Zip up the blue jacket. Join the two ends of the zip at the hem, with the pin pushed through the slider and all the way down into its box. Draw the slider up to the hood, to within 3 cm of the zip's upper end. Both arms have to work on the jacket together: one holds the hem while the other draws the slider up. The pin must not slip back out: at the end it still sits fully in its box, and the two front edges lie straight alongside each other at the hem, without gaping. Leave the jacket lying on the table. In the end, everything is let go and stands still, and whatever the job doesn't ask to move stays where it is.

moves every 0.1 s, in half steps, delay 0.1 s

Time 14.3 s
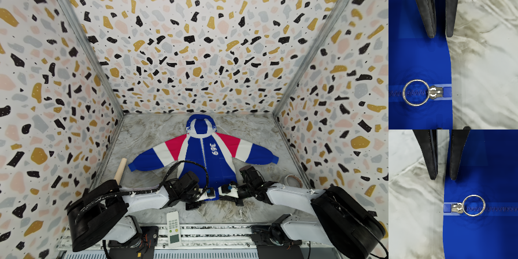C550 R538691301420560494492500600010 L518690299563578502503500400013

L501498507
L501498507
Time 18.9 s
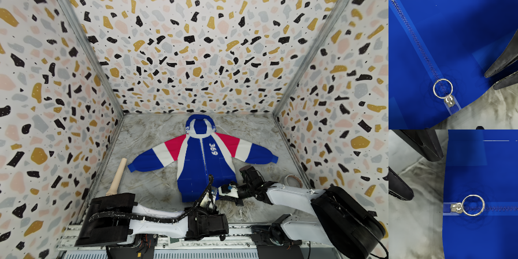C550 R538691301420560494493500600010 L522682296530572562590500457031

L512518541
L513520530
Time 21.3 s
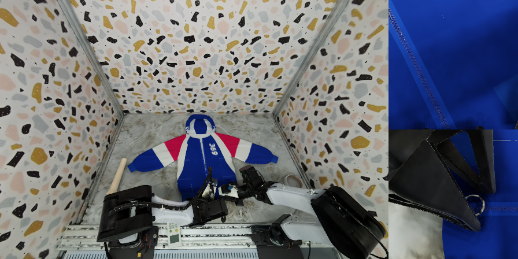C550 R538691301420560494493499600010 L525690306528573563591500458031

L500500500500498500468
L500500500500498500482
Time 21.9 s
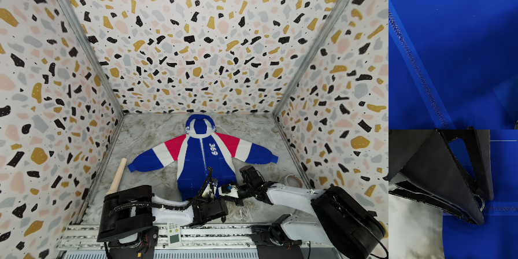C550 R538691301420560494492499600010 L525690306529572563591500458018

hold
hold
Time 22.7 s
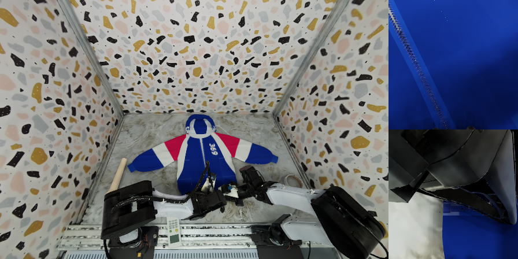C550 R538691301420560494492499600010 L524690315528573563592499460018

L490498625
L491498628501506503490
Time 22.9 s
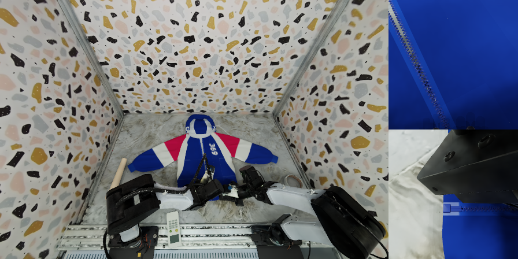C550 R538691301420560494493499600010 L523690324527572563592499462018

L491498628500508504490
L490500629500508504490
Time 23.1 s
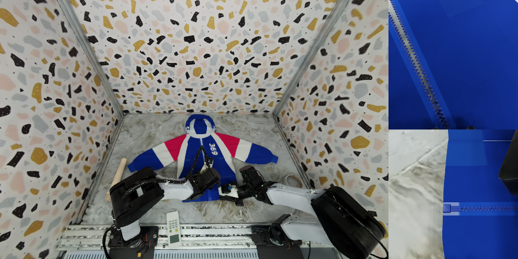C550 R538691301420560494493499600010 L522690335527573563593499462018

L491500628501510503490
L491500628501510503490
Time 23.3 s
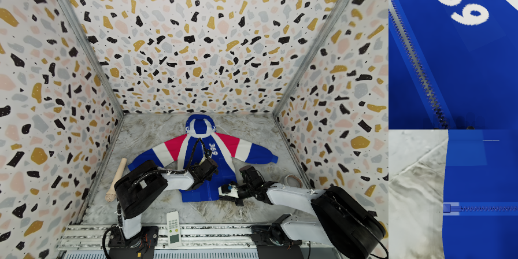C550 R538691301420560494493499600010 L522690345526573563593499463018

L491500628501510503490
L491500628501510503490
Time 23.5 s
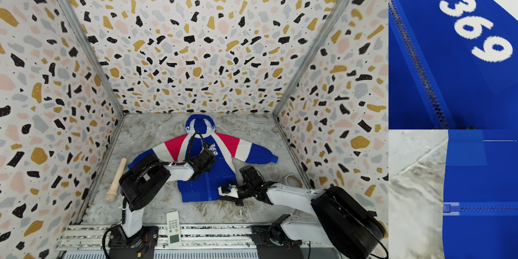C550 R538691301420560494493499600010 L521690356527573563593499463018

L490502625501510503490
L491502623500510504490
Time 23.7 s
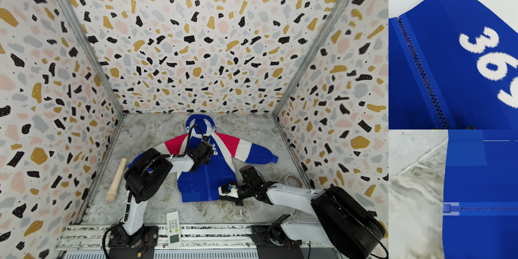C550 R538691301420560494493499600010 L520690367527573563593498463018

L491502614500510504490
L492504605500510504490
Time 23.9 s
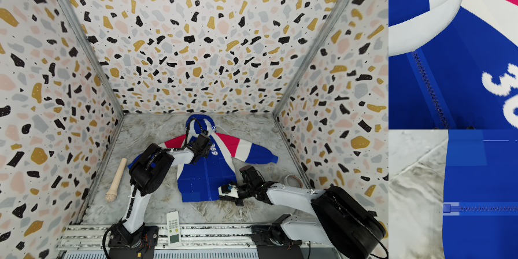C550 R538691301420560494493499600010 L519690378527573564593499463018

L491504586501510503490
L493506574499510502490
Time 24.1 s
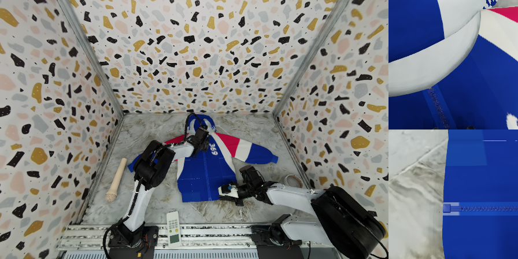C550 R538691301420560495493499600010 L519690386526573563593499463018

L494506556499510502490
L495506545499508502490
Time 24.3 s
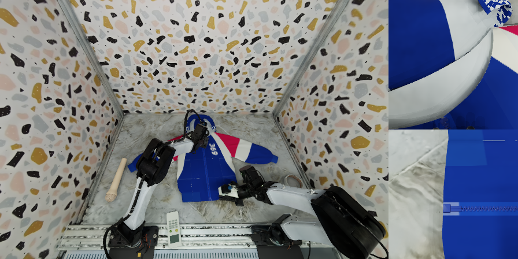C550 R538691301420560495493499600010 L518690392527573563592499462018

L495506525501508503490
L497506514501506503490
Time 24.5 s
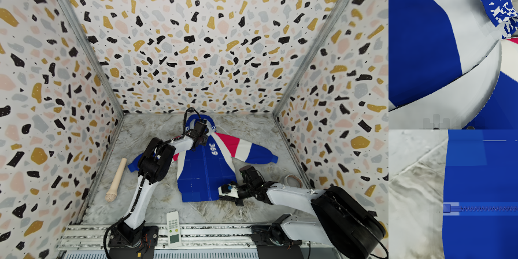C550 R538691301420560495493499600010 L518690395527573563592499461018

L497506505501506503490
L496506507
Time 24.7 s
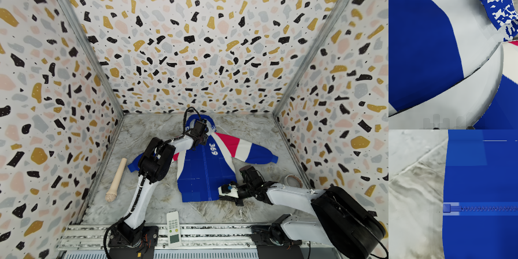C550 R538691301420560495493499600010 L518690396527573563592499461018

L497506505
L496506507
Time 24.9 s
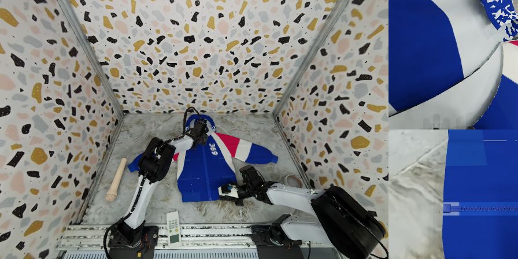C550 R538691301420560495493499600010 L518690396528573563592499460018

L497506505
L497506505
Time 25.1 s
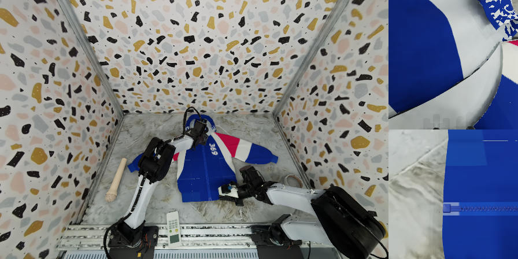C550 R538691301420560495493499600010 L518690396528573563591500459018

L496506503
L497506501
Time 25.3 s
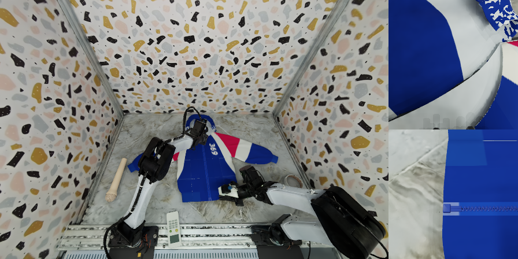C550 R538691301420560495493499600010 L518690396529573562591500458018

L497504501
L497504501
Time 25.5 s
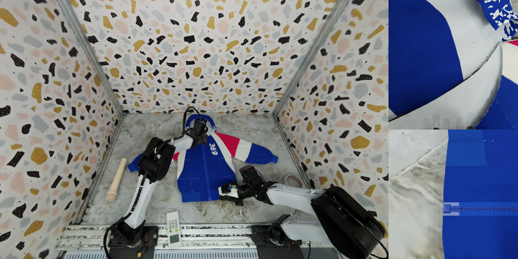C550 R537691301420560495493499600010 L518690396529573562591500458018

L497504501
L497504501
L497502501
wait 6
R500498500500500500514 L497502501500498500516
R502496501500500500510 L497502501500498500516
R500482500500498500507 L497484496500498500513
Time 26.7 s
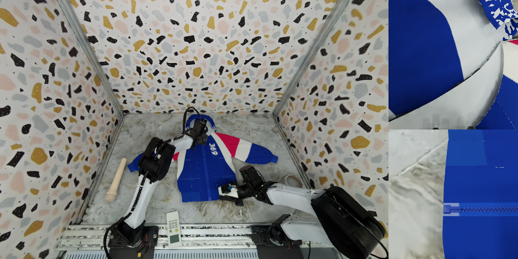C550 R538691300420560494492499600015 L518691397528573562591500459025

R500468504 L504462489
R497440505 L508436470
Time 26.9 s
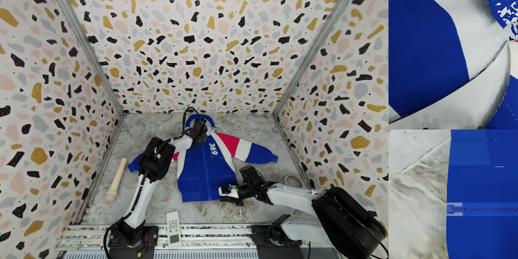C550 R538691300421561494492500600019 L517691397528573563591500459032

R495418504 L509410450
R488404505501498510500 L511400435
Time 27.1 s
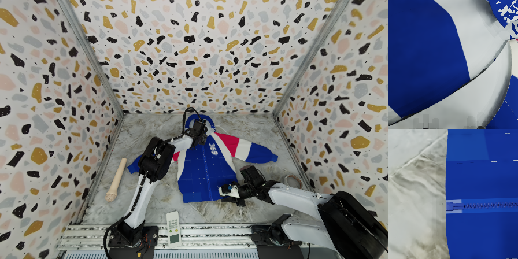C550 R540689300424564494494501600019 L516691396526574562592501460032

R485404506503496511500 L520390431503504495500
R485430503500496512500 L530396450508504490500
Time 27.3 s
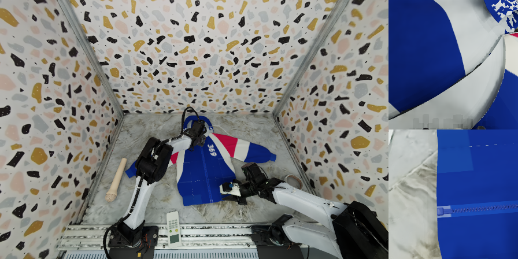C550 R540683300424565495494501600019 L514689392523577560592502461032

R485450503500496512500 L533412470510504490500
R484462505504496514500 L528426486510504490500
